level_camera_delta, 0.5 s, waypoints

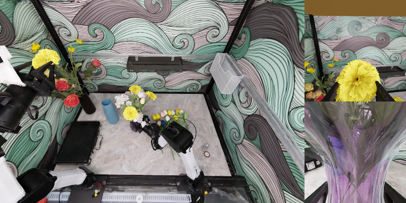R -114 759 499, -73 -4 68, 68 -1 73, 80. L -330 217 334, 10 -20 97, 99 1 -10, 52. Camera 886, 0 75 66, 100 0 0

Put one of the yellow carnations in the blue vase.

R500500500500500500480 L576604659462499520497
